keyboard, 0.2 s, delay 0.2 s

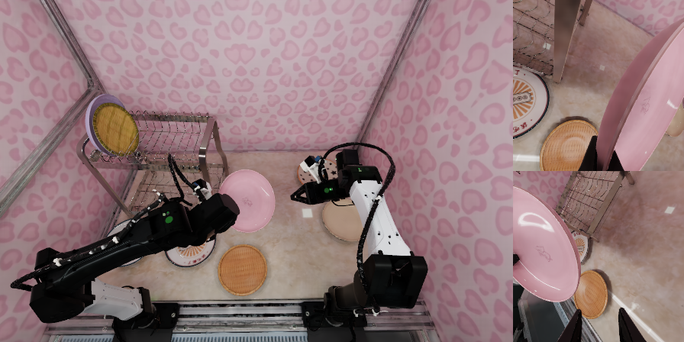R 127 628 416, -77 61 21, 62 62 48, 32. L -105 612 346, 17 73 67, 89 -40 21, 8. Camera 890, -1 77 64, 100 1 0

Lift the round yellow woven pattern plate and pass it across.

R> a5 f16 s7 k2 q1 L> a5 r19 w1 i3 q1 j1 x8
